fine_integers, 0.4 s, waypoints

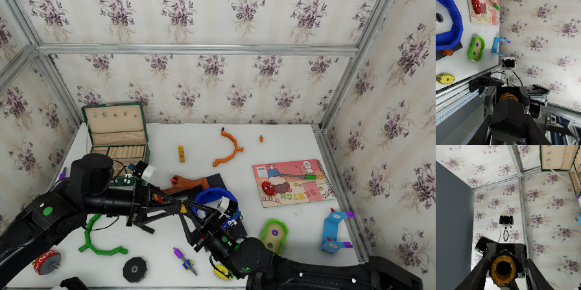R 166 5 298, 64 73 24, -6 36 -93, 41. L 165 42 315, 10 -92 -39, 8 -38 92, 34. Camera -113 -62 867, 65 -1 -76, 0 -100 2
16613,464,29807,-11687,6496,-3649,4075,16460,4169,31502,19630,1478,507,3384

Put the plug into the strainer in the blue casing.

14284,-2016,29086,-11656,6456,-3636,4100,17756,4092,31423,19597,1782,923,0
